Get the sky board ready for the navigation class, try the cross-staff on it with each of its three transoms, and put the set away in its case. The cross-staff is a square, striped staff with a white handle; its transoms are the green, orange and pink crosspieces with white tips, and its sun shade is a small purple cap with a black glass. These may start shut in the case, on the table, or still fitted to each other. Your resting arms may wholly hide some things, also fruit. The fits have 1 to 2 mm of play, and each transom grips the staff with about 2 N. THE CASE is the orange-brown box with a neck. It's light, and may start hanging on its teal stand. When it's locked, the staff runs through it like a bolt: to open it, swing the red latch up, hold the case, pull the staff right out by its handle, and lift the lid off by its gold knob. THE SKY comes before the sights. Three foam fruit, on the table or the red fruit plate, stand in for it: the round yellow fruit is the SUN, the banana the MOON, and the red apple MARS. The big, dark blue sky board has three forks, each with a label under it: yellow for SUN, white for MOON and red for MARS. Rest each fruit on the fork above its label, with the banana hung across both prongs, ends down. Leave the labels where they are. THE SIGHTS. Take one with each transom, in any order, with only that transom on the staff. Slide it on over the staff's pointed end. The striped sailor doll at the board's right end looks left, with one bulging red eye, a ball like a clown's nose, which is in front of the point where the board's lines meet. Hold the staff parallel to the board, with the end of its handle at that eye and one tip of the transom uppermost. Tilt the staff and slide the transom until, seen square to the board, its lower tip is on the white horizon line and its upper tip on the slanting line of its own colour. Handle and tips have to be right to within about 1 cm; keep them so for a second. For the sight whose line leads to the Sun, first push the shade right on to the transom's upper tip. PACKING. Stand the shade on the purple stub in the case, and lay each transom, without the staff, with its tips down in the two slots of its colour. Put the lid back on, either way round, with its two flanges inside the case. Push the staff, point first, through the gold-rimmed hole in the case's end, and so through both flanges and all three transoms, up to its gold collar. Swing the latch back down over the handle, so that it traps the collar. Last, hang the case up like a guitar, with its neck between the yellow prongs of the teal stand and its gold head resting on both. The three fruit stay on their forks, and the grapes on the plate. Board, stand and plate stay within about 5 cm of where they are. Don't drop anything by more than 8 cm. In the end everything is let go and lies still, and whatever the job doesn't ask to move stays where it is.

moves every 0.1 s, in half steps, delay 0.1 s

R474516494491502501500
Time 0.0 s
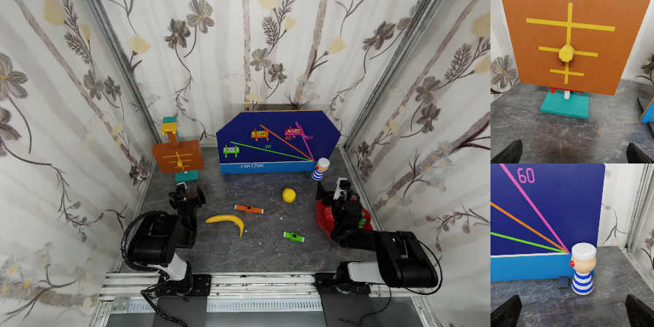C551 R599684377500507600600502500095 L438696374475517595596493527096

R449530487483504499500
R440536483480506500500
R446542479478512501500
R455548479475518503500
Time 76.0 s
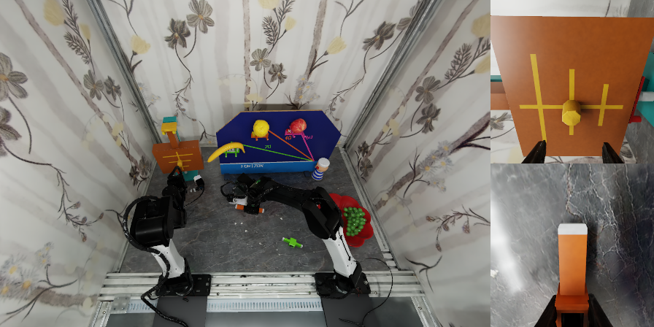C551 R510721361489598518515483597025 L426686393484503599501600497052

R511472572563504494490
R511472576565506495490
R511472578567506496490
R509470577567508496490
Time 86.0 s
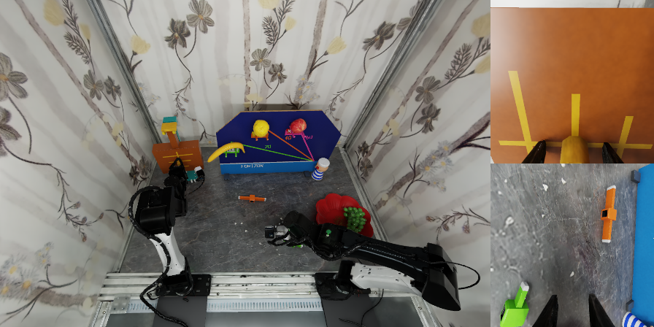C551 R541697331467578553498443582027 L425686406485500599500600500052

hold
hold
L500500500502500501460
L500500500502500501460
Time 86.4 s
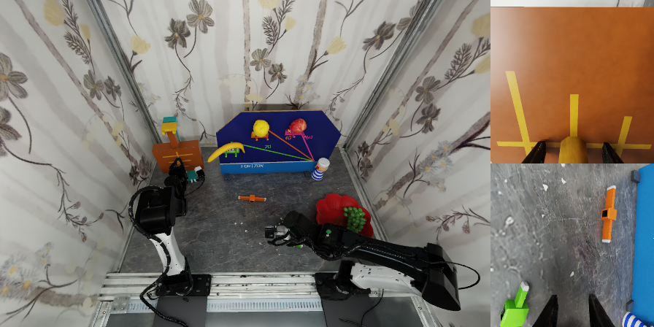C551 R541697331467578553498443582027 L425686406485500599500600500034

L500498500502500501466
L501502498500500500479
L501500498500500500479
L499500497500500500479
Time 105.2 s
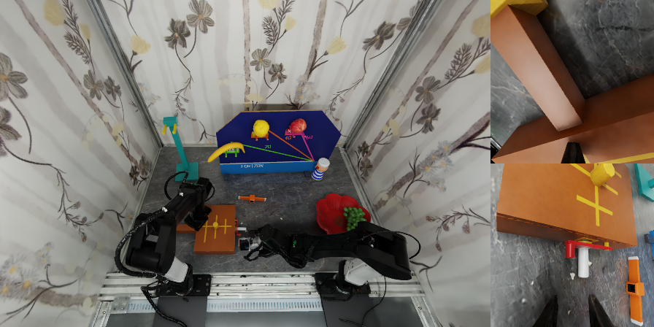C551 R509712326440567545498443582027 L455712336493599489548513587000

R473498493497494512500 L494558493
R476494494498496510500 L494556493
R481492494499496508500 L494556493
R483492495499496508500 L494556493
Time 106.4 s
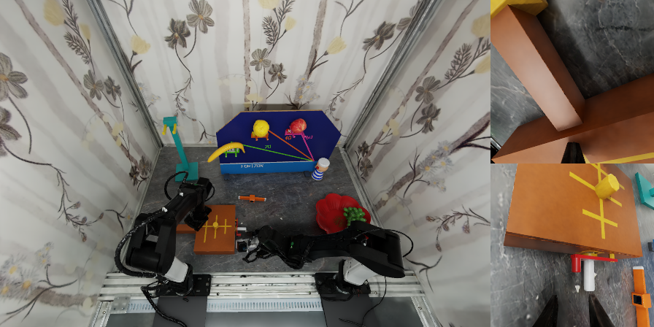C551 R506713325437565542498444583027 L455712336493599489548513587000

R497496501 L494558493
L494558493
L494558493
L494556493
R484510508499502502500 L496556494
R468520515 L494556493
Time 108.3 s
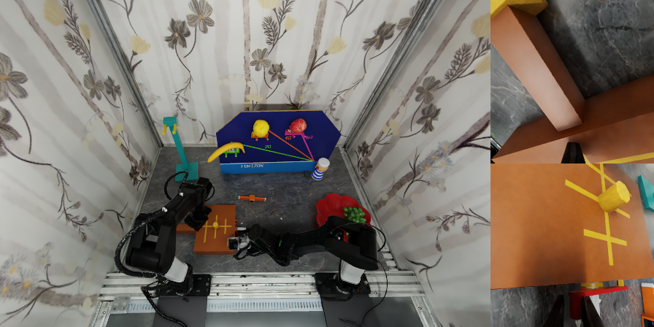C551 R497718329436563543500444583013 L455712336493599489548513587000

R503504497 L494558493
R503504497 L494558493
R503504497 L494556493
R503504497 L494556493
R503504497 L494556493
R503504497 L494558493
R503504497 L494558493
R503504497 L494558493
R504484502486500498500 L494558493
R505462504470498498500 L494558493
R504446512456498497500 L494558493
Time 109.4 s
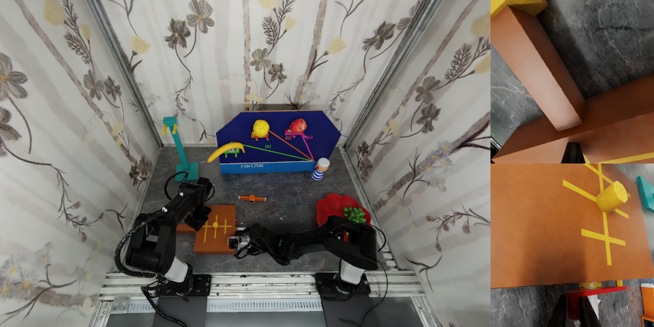C551 R498718329435565539498447585012 L455712336493599489548513587000

R500428520451500499500 L494558493
R498428530448502500500 L494558493
R502428542450506501500 L496556494
R503432555452508501500 L494556493
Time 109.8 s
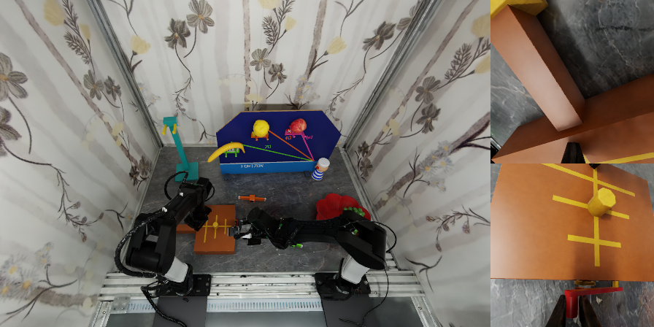C551 R498711330436574519494470595012 L455712336493599489548513587000

R502438568454508502500 L494556493
R502462568452506500500 L496558494
R506492548444500494500 L496558494
R512514529438494492500 L494558493
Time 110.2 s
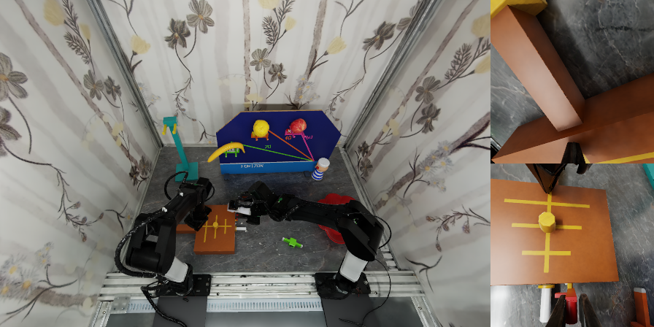C551 R496701345433574509501489599012 L455712336493599489548513587000

R514518523437494491500 L494558493
R514524523436494493500 L494558493
R513530525438494492500 L494558493
R513536525445494492495 L494558493
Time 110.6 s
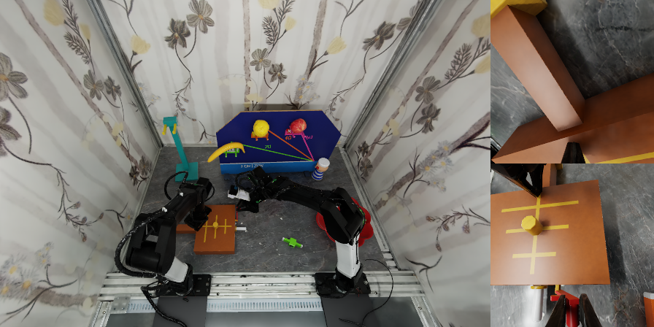C551 R496703353433572483500523597013 L455712336493599489548513587000

R514542523451494492495 L494558493
R512544518462496493500 L494558493
R513546516471494492504 L494558493
R514548514480494491500 L494558493
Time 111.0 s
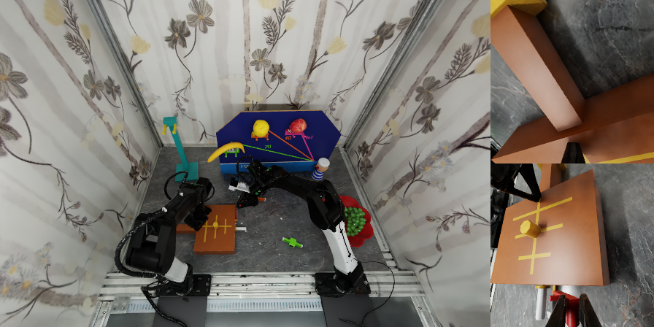C551 R496706357433564464499548588013 L455712336493599489548513587000

R512550514486494492500 L494558493
R512554512490494492514 L494558493
R512556512493494491510 L494558493
R526534515494496489506 L494558493
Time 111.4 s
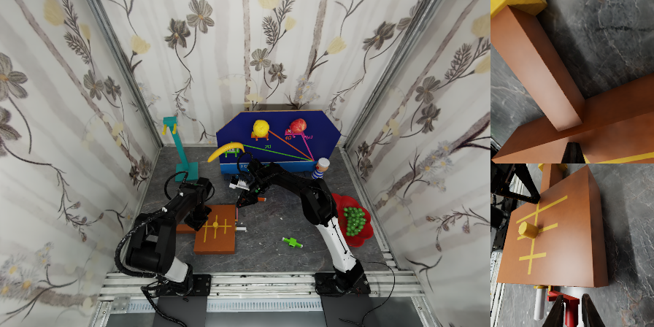C551 R495710359433561458498555583020 L455712336493599489548513587000

R542496513493498491500 L496558494
R552466515495498491500 L494558493
R560460517493498491500 L494558493
R549470503491498490500 L494558493
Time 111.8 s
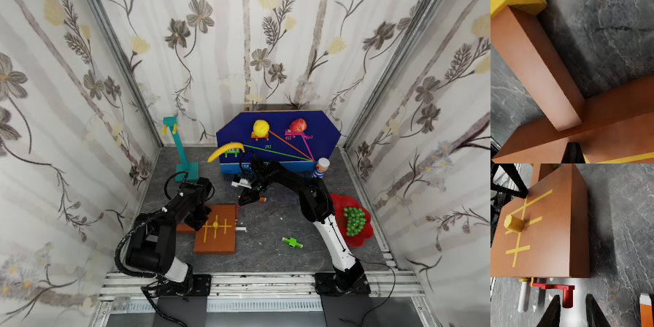C551 R500710365432561459497553585023 L455712336493599489548513587000

R533486488489496489500 L496558494
R522502473486496486500 L494558493
R516504472488496488500 L494558493
R513504475489496489500 L494558493
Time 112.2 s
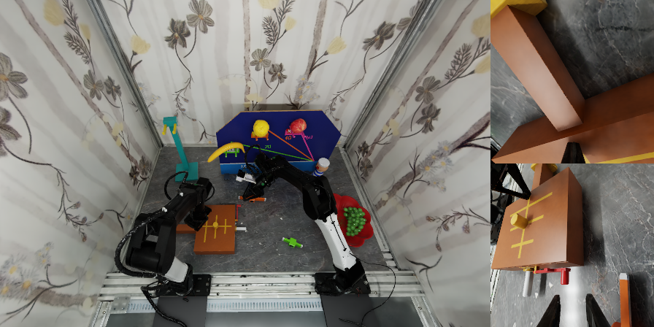C551 R503708367432561460498553585023 L455712336493599489548513587000

R512504477489496489500 L494558493
R511502479491498490500 L494558493
R508502482490498492500 L496558494
R506504485492498492500 L494558493
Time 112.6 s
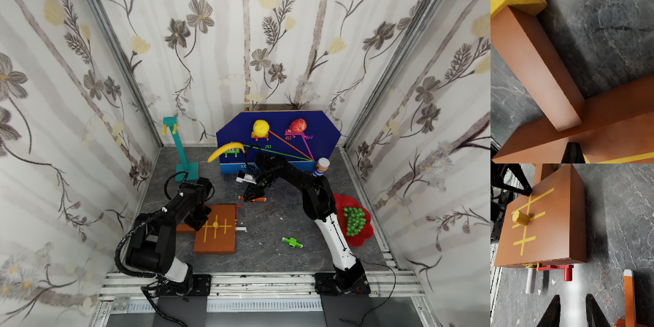C551 R503708366434562458498555584023 L455712336493599489548513587000

R505502489495500496500 L494558493
R502502494 L494558493
L496556494
L496556494
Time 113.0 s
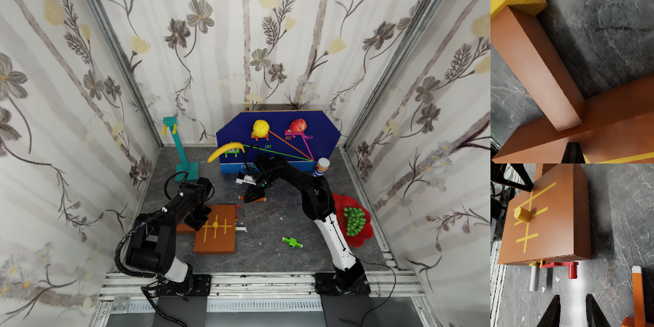C551 R504708364436563456499557582023 L455712336493599489548513587000

L496556494
R499496502 L496556494
R498494504 L496556494
R498492504 L494556493
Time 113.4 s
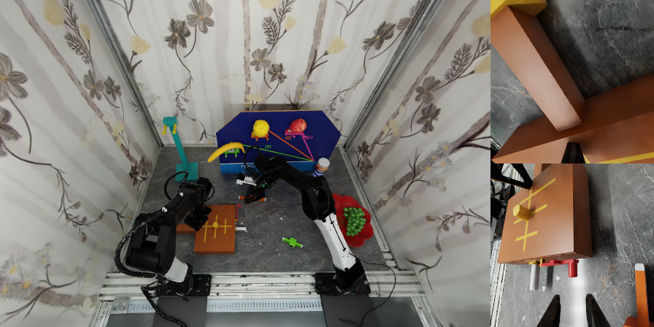C551 R504709364436563455500558582023 L455712336493599489548513587000

R498492504 L494556493
R499492502 L496556494
R499492502 L496556494
R499492502 L496556494
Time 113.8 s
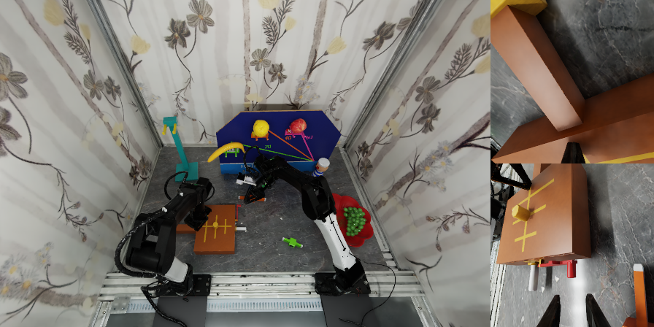C551 R504709364436563456500558582023 L455712336493599489548513587000

R499490502 L494556493
R499490502 L496556494
R499490502 L496556494
R499490502 L496556494
R499492502 L496556494
R500494500 L494556493
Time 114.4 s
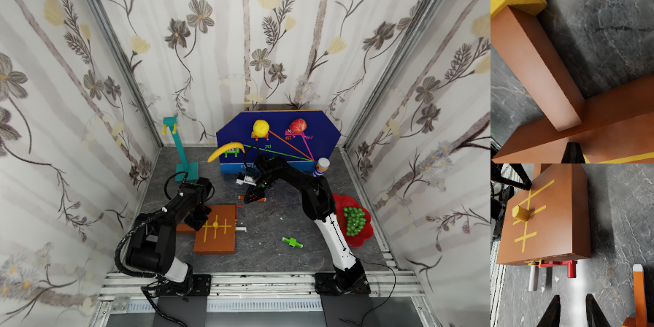C551 R504709364436563456500557582023 L455712336493599489548513587000

L496556494
L496556494
L496556494
L496556494
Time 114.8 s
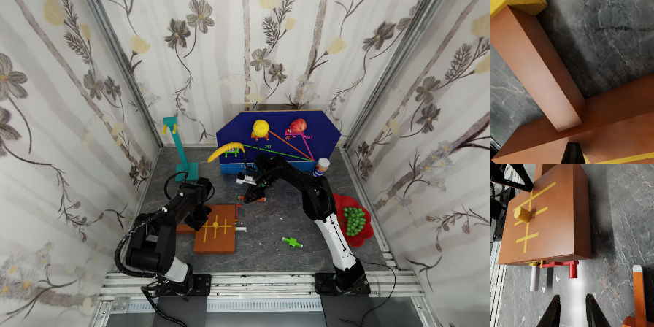C551 R504708364435563456499557582023 L455712336493599489548513587000

L494558493
R499490482511496489500 L494558493
R497480462521494481500 L496558494
R495472446531490472500 L496558494
R490470442539490469500 L496558494
R491486449542490468508 L494558493
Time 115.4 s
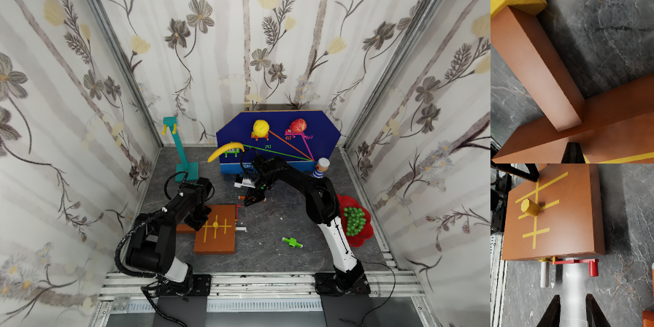C551 R503702355445573461500547588023 L455712336493599489548513587000

R499506456541494465508 L496558494
R503526462540496462508 L494558493
R504534465540498461500 L494558493
R502538468541498463500 L496558494
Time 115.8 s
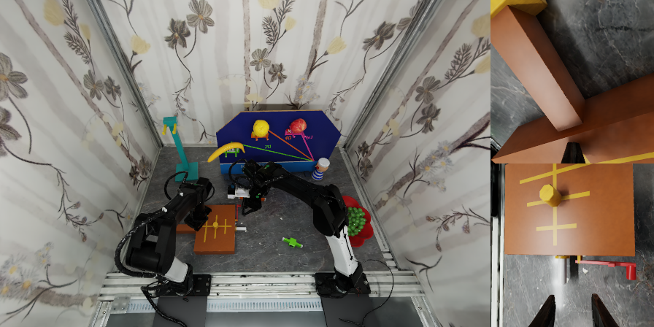C551 R502701346458586471500532595033 L455712336493599489548513587000

R502536475539498469500 L494558493
R502532486534500475500 L494558493
R502530496530502480500 L496558494
R501526503526504485500 L494558493
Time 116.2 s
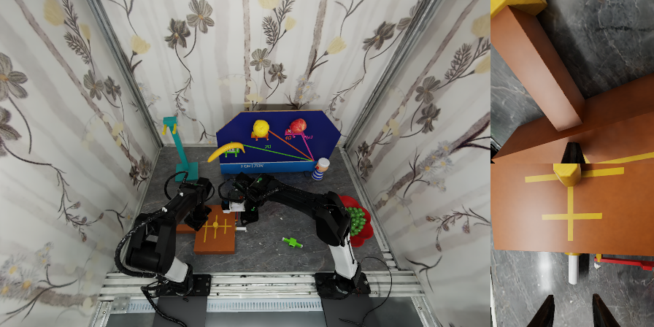C551 R502704338473595484498517599034 L455712336493599489548513587000

R500522504521502487500 L494558493
R498518504520502489500 L496558494
R497518503517502490500 L496558494
R496518498517500490500 L496558494
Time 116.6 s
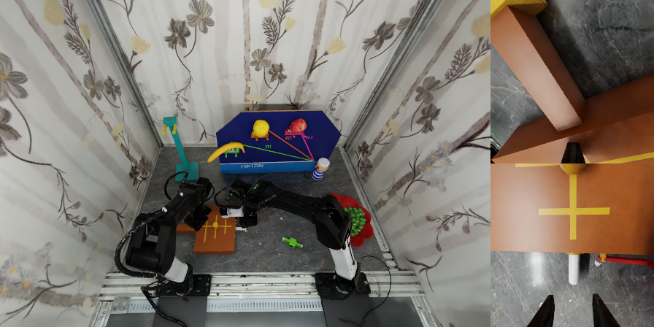C551 R502707336480598492499508600034 L455712336493599489548513587000

R497518497515500491500 L494558493
R497516501513500495500 L494558493
R500512506510502496500 L494558493
R500508511507502499500 L496558494
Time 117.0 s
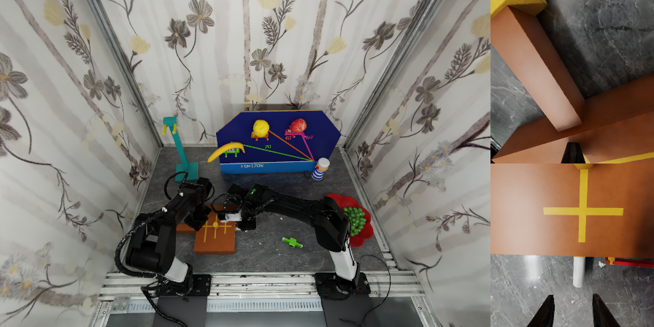C551 R502709334484599496497504600034 L455712336493599489548513587000

R497506512507504499500 L496556494
R496506509506502500500 L494556493
R496504509506502500500 L496556494
R497504507 L496556494
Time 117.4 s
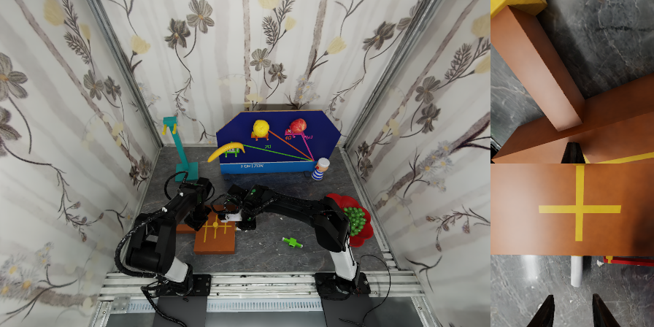C551 R502709335484599498498502600034 L455712336493599489548513587000

R498504504 L496556494
L494556493
L494556493
L496556494
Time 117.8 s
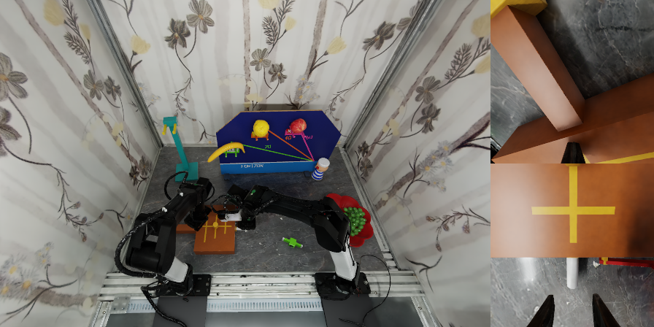C551 R502709336484599499499500600034 L455712336493599489548513587000

L496556494
L494558493
L494558493
R497520501 L496558494
R496536500 L496558494
R493548501500502500500 L496558494
R491542501 L496558494
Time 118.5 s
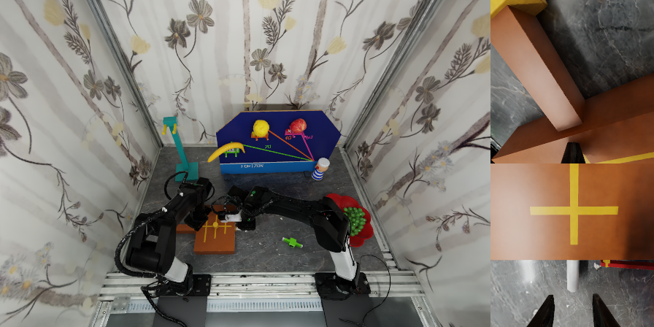C551 R502712336483599500499500600034 L455712336493599489548513587000

R490542502 L494558493
R490542502 L494558493
R495548502 L494558493
R496550500498502495500 L494558493
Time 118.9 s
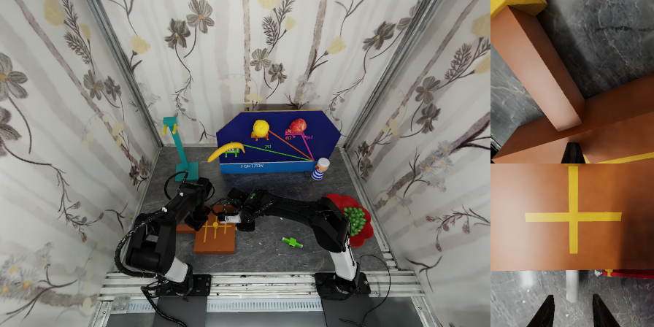C551 R501713336481598501499499600034 L455712336493599489548513587000

R497552501496502494500 L496558494
R498552499496500494500 L496558494
R498552499496500494500 L494558493
R501548498496500494500 L494558493
